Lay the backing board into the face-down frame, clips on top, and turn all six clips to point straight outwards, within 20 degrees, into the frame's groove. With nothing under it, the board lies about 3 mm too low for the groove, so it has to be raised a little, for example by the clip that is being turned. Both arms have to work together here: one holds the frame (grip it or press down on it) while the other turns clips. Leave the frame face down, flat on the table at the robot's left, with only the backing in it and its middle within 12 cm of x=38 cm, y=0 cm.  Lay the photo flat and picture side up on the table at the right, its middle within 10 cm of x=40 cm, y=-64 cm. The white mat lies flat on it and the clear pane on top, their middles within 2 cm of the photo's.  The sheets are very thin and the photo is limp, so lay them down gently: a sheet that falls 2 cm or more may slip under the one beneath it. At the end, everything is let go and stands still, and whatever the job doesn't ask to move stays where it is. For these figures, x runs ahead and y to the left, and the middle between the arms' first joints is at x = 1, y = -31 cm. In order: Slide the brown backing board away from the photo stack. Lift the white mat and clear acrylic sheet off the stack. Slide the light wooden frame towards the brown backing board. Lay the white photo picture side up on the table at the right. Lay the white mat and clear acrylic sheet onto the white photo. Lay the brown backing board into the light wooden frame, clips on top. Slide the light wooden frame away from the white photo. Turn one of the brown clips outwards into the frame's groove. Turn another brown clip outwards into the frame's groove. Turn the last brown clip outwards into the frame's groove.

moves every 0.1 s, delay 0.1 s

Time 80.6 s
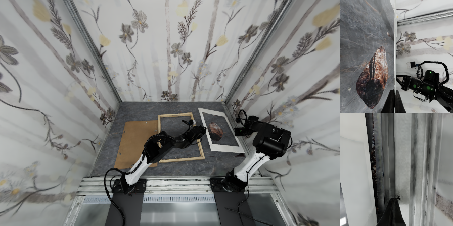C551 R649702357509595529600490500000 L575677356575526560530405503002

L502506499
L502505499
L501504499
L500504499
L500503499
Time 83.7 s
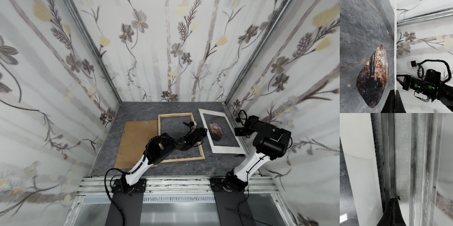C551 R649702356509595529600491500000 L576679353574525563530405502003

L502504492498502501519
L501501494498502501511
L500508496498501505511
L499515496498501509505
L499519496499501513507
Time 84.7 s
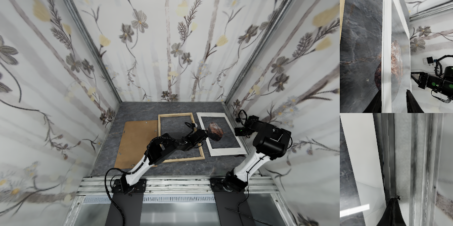C551 R649702356509595529600491500000 L577687351570540560547412504034

L497515499500500518500
L496514499500500518500
L495515498500500519500
L493515497499500519500
L491516497499500519500
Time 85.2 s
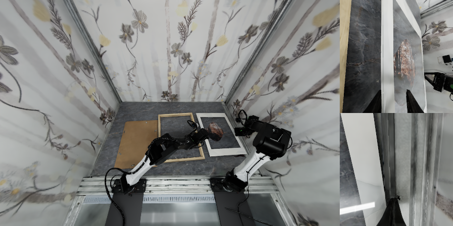C551 R649702356509595529600491500000 L576691352562551560562422503034

L490515497499500518500
L488514498499500517500
L487513498500499516500
L487511498500499514500
L487509499500499513500
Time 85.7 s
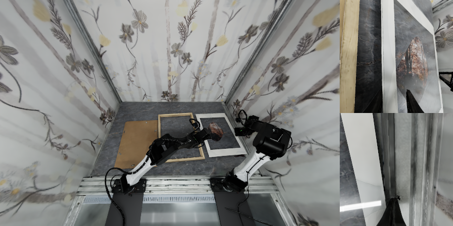C551 R649702356509595529600491500000 L574694351553561559574433503034

L487506499500500511500
L487504499500500509500
L488504499500499508500
L489504499499499507500
L488504499499499506500
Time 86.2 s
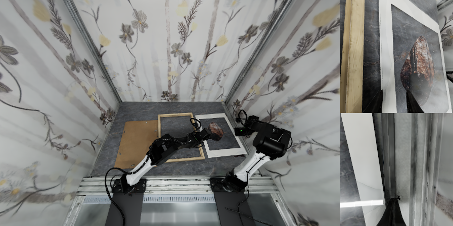C551 R649702356509595529600491500000 L573695351549564559578438502034

L489504499499499506500
L489504499499499506500
L489504499499499506500
L489504499499499506500
L489504499499498506500
L490504499499499505500
L492503498499499504500
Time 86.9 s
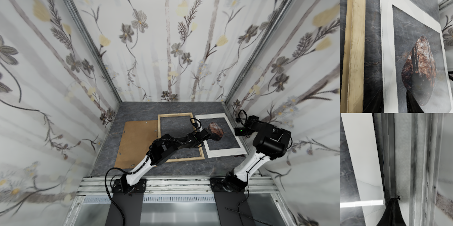C551 R649702356509595529600491500000 L572695351548565559580440502034

L495503499
L496503498
L497503499
L498503499
L498503499
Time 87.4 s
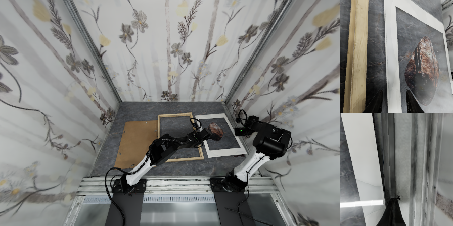C551 R649702356509595529600491500000 L571695351546567559581442503034

L499503499
R501491500 L502493499
R502482500 L505484499
R502469500 L505471500
R502460501 L506458501
R490457498501502499514 L493448501500500497500
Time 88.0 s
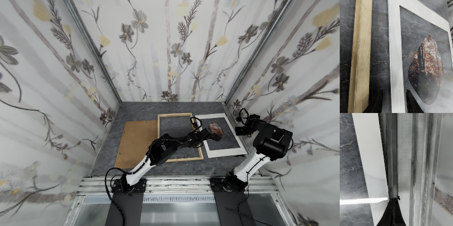C551 R648697356507596527600493501000 L569695350542571557584447505034

R477459493500504499506 L480438502500501495500
R452471482498507500500 L457442502498502496500
R437484473496511501500 L438455503496503498500
R429495465494515502506 L426471504493503500496
R431498465494518502506 L425481503492504501500
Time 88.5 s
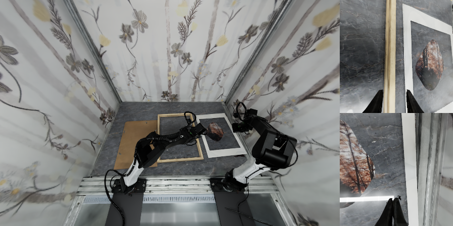C551 R628682352505596528600494501004 L550682348536577553588453509034

R435497468495520501505 L429485499492506501494
R436496469495521500500 L431484497492507501500
R437497470495522500505 L432484498492507501500
R437498469495523500500 L432485499492507501500
R438501470495524500500 L432490500492508502500
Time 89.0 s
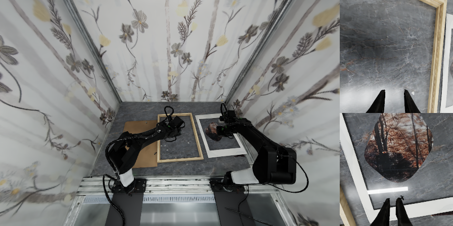C551 R594677340503598521600499491011 L513679347527587541592465515028

R439503471495524499500 L432494499492509502500
R440505475495525499500 L434498501492509503495
R440504480497525499500 L435500502492509503495
R439505488498525499505 L436502504493509503500
R438508491499524499505 L436504505493509502500
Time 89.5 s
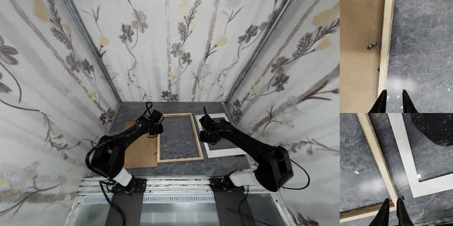C551 R562676326503599512597500476013 L479680347518595527595477518024

R438512493499523499500 L436506507493509502500
R437515495499523499500 L438508510494510503500
R436518497499522499500 L439510515494510503500
R435520497499521500500 L439512520495510503500
R435521497499520500500 L437512522495509503500
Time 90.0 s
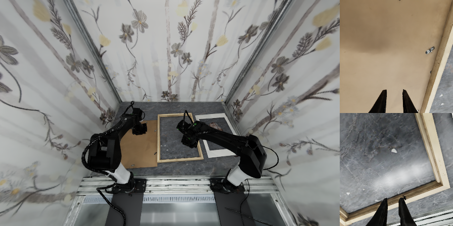C551 R533679320503600507592501460017 L449684347510599513598487518024

R435522496498519500500 L435512522496508504500
R434523497498519500500 L433513522496508505500
R434525496498518500500 L430514522496508506500
R435526495498518499500 L428515522495507506500
R436526494498517499500 L427516521495507507500
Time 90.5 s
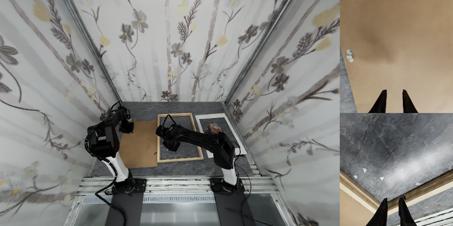C551 R502684315499600503584503446017 L420689351504600501599495514024

R437527494497517498500 L451511516497506505500
R439528493497516498500 L475507511499505502500
R465525497498513496500 L494502509501504500500
R493522500498510494500 L500501512503502499500
R513517504499507491500 L500502514504501500500
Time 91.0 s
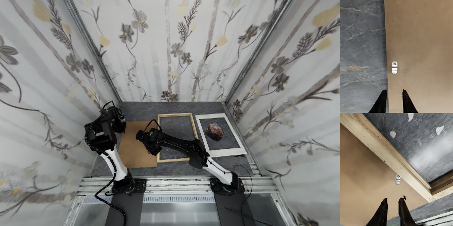C551 R474689310493600500576505435017 L405692352499600494600501509024

R511514509501505494500 L500502515504500500500
R507514512502504496500 L500502514504500500500
R506516512502503496500 L501502511
R506516511502503496500 L501502507
R505515510502502496500 L501501504
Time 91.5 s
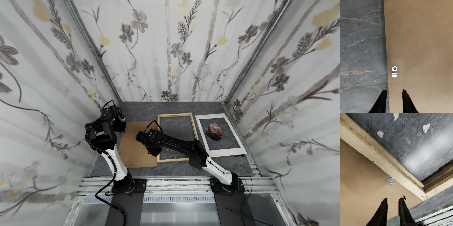C551 R476690310497600498574501433017 L404693355499600496600502508024

R503510506502501497500 L501500503
R500504503 L501500502
R499499501
R498497500
R498497500
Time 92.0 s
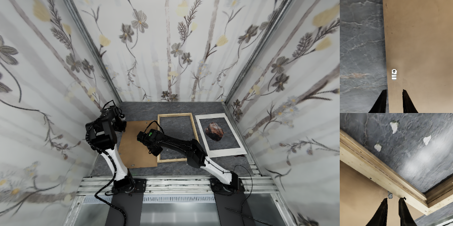C551 R478694312501600500573499431017 L405693356499600498600501508024

R498497500
R498497500
R498497500
R498497500
R499497500
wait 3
R499500501 L499504504500500500495
R497502503499500499500 L498507508500500500495
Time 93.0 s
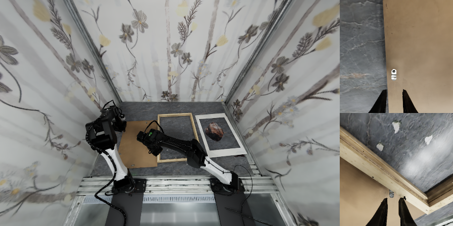C551 R477694312500600500573500431017 L405693356499600498600501509023

R497504503 L498510510500500500495
R500510501498500497500 L498511510
R507516498497500495500 L499509507
R507517498497500495500 L499508504
R507515499498500496500 L499507502
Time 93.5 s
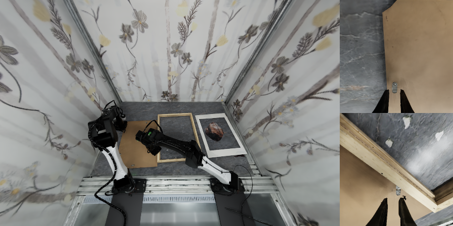C551 R474694313499600501573502431017 L404697359500600497600501509017

R507515500498500497500 L500508501
R508515501498500497500 L500507499
R507511503 L501506497
R505504504 L501505496
R506503504 L501505496
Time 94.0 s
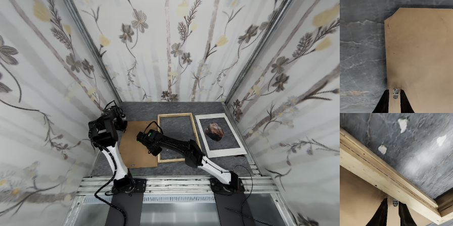C551 R476698313501600500572499431017 L403698360499600499600501509017

R506502502 L502505495
R506504502 L502505495
R506504502 L502505495
R506504502 L501504495
R506504502 L501502497
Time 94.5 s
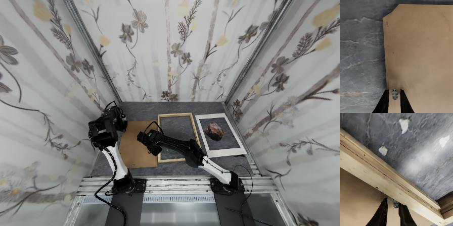C551 R476698314500600500572500431017 L404699360499600498600501509017

R506504502
R506504502
R506504502
R506504502
R506504502
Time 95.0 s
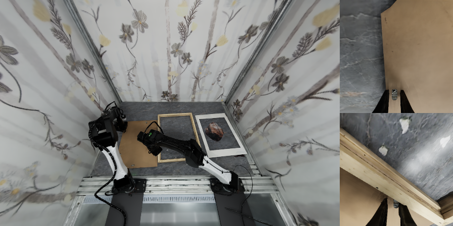C551 R476698314500600499572500431017 L404699359499600498600501509017

R506504502
R506504502
R506504502
R506504502
R506504502
R506504502
R506504502
R506504502 L500501500
R506504502
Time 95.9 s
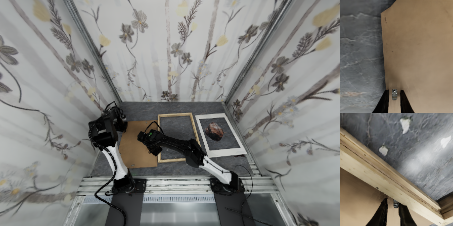C551 R476698314499600499573500431017 L404699359499600498600501509017

R506504502
R506504502
R506504502 L499507501
R506505502 L499508501
R506505502 L500509500
R506505502 L499509500
R506505502500500497484 L500508500500500500483
R506505502500500497484 L500508500500500500483
R504505504501500498495 L499505499499500500492
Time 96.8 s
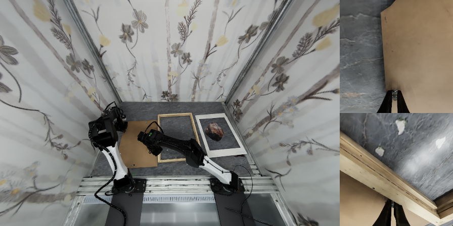C551 R477698313500600498573499431003 L404699359499600498600501509009

R503505501 L499505499499500500492
R502505501 L499505499499500500492
R502505501 L499505499
R502505501 L499505499
R502505501 L499505499
R502505501 L499504499
R502505501 L499504499
R500500500500500500500 L500500500
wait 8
R500500500500500500517
R500500500500500500517
R500500500500500500512
R499499498
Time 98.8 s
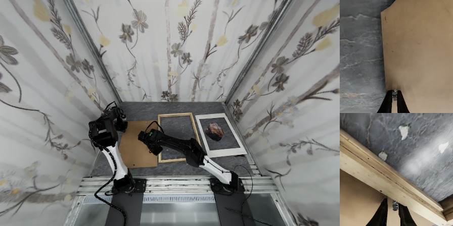C551 R477699314500600499572499431016 L404699359500600498600501509008

R499498497
R499498497
R499493497
R499488497
R499489494
R499493492501499501500
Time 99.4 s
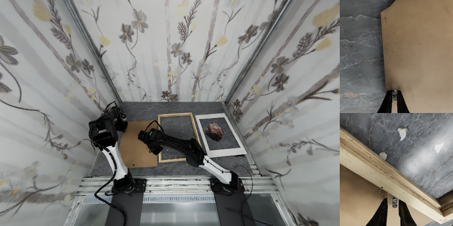C551 R477697315500600499572499431017 L404699359500600498600501509008

R500496490
R498494491
R494485494502500504500
R494485494501500504500
R494485494501500504500
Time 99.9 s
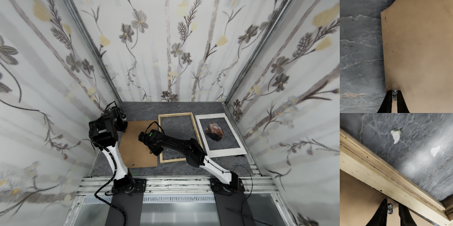C551 R479699314503600499573497431017 L404699359500600497600501509008

R494485494501500504500
R494485494501500504500
R495485494501500503500
R495486495500500503500
R497491498
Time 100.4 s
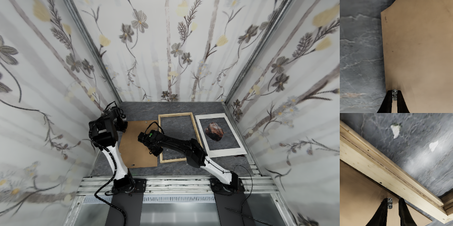C551 R478697312501600500573499432017 L404699359500600497600501509008

R499496501
R499500503
R499500503
R499500503
R499501502
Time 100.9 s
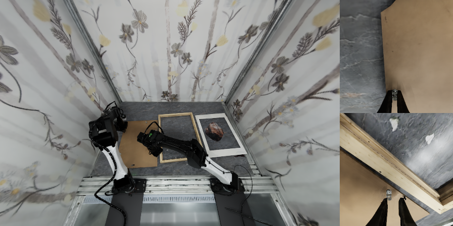C551 R477695311500600500573500432017 L404699359500600497600501509008

R500502501
R500502501
R500502501
R500502501
R500502501
R500502501
R500502501
R500503500
R500503500
R500503500
R501503500
R501503500
R501503500
R501503500
R501504504
R501505507499500498500
R501506508
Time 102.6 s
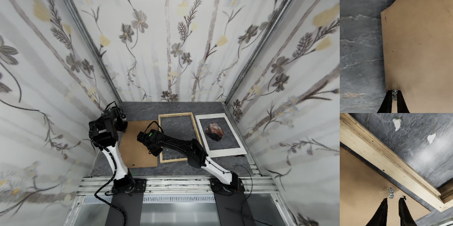C551 R477694312499600500573501432017 L404699359500600497600501509008

R502509506499500497500
R506512501498499496500
R505513498499498496500
R503514497499498497500
R503512498499498498500
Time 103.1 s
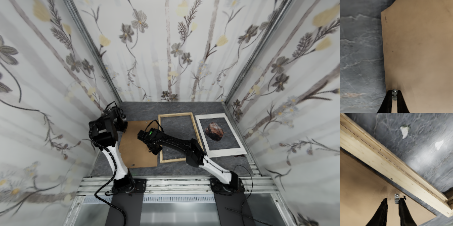C551 R476696315499600500572500430017 L404699359500600497600501509008

R503512498499498498500
R503511498
R501507498
R501506499
R501504499
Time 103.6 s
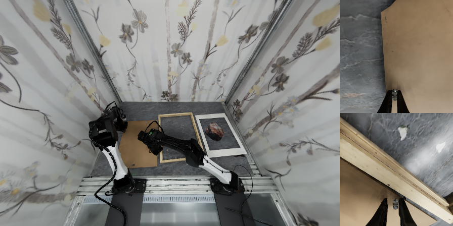C551 R477698314501600499572499431017 L404699359500600497600501509008

R501503499
R501503498
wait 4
R500502500
hold
hold
hold
R501508500
R500510500
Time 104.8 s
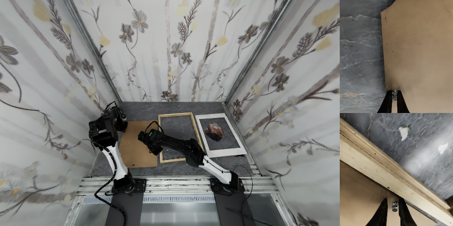C551 R477699314501600499573499432017 L404699359500600497600501509008

R500508500
R500508500
R500508500500500499484
R500507500500500499484
R500507501500500499493
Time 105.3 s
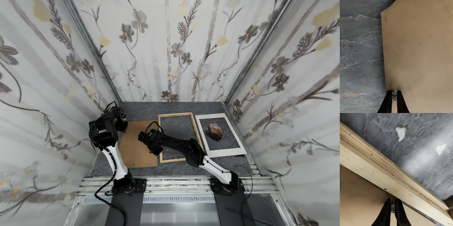C551 R478699314501600498573498432008 L404699359500600497600501509008

R499507501501500500493
R499507501501500500493
R500507501
R501506501
R501505501
R501505501
R500500500500500500493
hold
R500499500
R500498500
R500497500
R499497500
R499497501
R499497501
R499497501
R499497500
R499498500
R499497500
R499497500
R499498501
R500493501 L501496500
R500489501 L501492500
R501485500 L502488500
R501482500 L502484501
R502478500 L503480501
R502474500 L503476501
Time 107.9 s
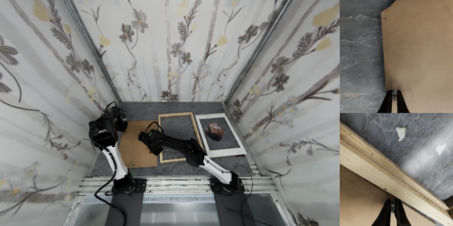C551 R478699314501600498573498432008 L404699359499600497600501509008

R503472500 L504474501
R503471501 L503472501
R502475502 L502475501
R502478503 L501477501503500500492
R501481503 L501479502504499501492
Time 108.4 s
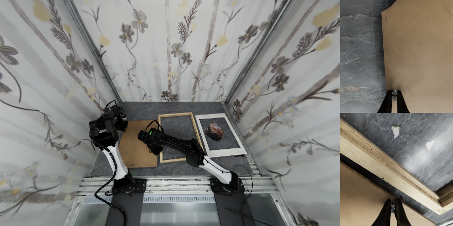C551 R478695313502600497573496432008 L405697359500600495600500508008

R501482504 L501480502504499501492
R501482504 L500479502504499501492
R501482504 L500479502504500501492
R501484504 L500481503504500501492
R500487503 L500485503503500501492
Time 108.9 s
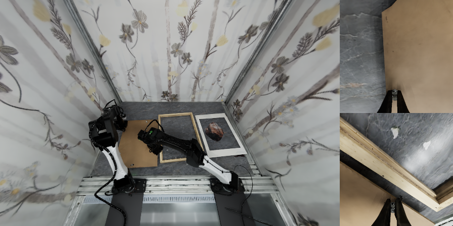C551 R478694313502600497573497432008 L405694359500600496600501509008

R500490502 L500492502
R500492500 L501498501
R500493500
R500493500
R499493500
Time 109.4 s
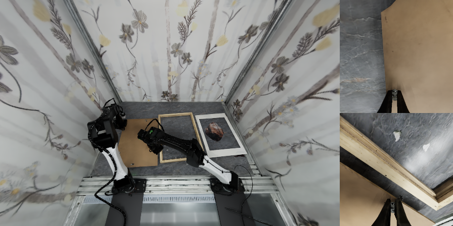C551 R479693314502600498573497432008 L405692359498600498600502509008

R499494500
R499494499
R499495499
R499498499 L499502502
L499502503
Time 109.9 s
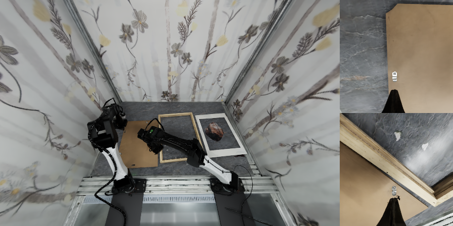C551 R478690314501600499573499432000 L405691359499600497600501509000

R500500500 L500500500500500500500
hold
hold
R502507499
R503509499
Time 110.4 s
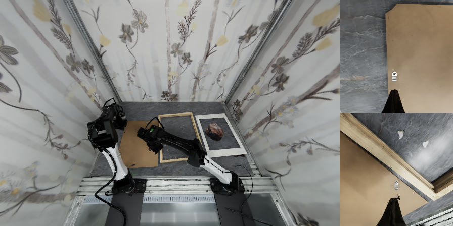C551 R478687314499600500573501432000 L405691359499600497600501509000

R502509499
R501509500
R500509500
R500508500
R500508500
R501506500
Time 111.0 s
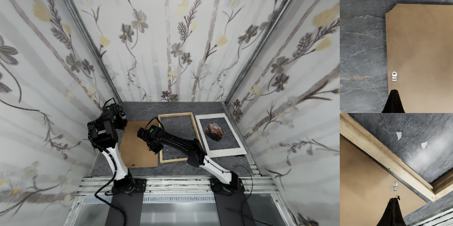C551 R478689314500600499573500432000 L405691359499600497600501509000

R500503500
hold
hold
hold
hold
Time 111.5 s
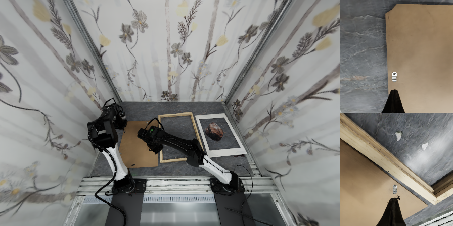C551 R478690314501600499573499432000 L405691359499600497600501509000

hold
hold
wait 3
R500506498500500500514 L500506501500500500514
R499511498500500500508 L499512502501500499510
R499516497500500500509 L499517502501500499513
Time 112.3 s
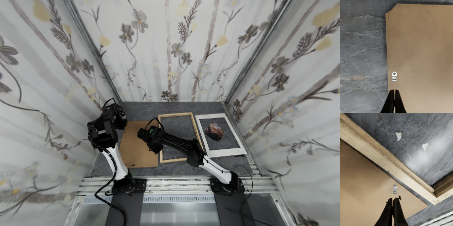C551 R479691314502600499573498432007 L405691359499600497600501509007

R496512499 L500521501500500499505
R494505500502501503500 L501521498
R493501501502501504505 L501521497
R493499500502501503505 L501521496497500498500
R495501499 L501522495497500498500
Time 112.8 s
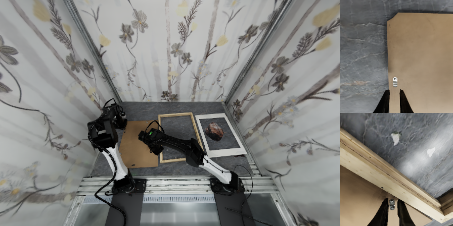C551 R479698314504600498573496432015 L405692361498600501600502509016

R496502499 L502525494496500498500
R496504498 L502527493496500498500
R498507498 L502525493496500498500
R498508498 L502524493496500498500
R498505498 L502522494496500498500
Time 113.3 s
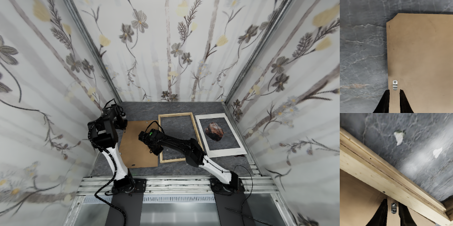C551 R479699314503600498573497432016 L405694361498600502600502509016

R498504498 L502521493496500498500
R498504498 L502521493495500497500
R498504498 L502521492495500497500
R498504498 L502518493496500498500
R498504498 L502511495497500499500
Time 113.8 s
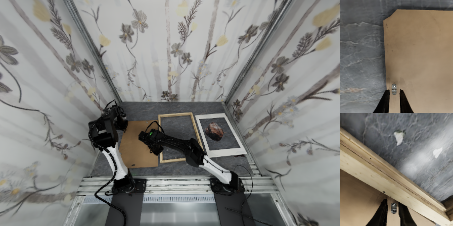C551 R479699314503600498573497432016 L405697360500600499600500508016

R498504498 L500503499
R498504498
R498504498
R498504498 L499499502
R498504498 L499499502
R498504498 L500499502
R498504498 L500499502
R498504498 L499499502
R498504498 L499499501
R498504498
R498504498
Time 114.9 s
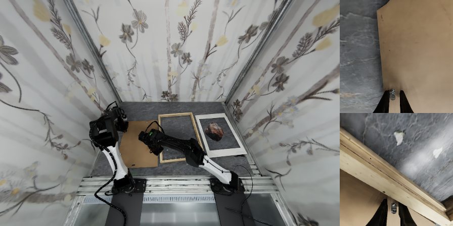C551 R479699314503600498573497432016 L406699359500600497600500509016

R498504498
R498504498
R498504498
R498504498
R498504498
R498504498
R498504498
R498504498
R498504498
R498504498 L499500500
R498505498 L500499501
R498505498 L500500500
R498504498 L500500501
R498505498 L499504500
R498505498 L499505500
R498505498 L500505500
R498505498 L500506500
R498504498501501501484 L501508498499500500484
R498504498501501501484 L501509497499500499484
R498504497501501501493 L502509496498500499492
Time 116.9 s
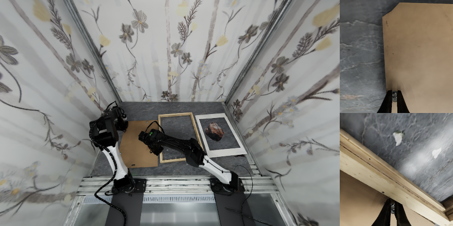C551 R479699314503600498573496432008 L405699361499600499600501509008

R497504498501501501493 L502509495498500499493
R497504498501501501493 L503509496498500499493
R497504498 L502509496
R497504498 L502511495
R497504498 L502512496
R497505498 L502512496
R500500500500500500493 L500500500500500500493
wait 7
R500500500500500500514
R500501500500500500507
hold
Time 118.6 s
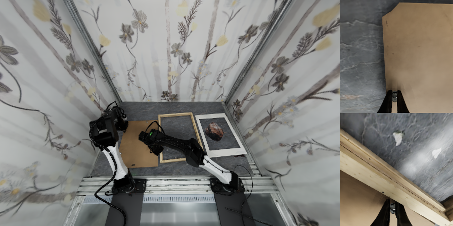C551 R479699314503600498573497432013 L405699361499600499600501509008

hold
hold
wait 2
R499506499
R498507498
R498508496
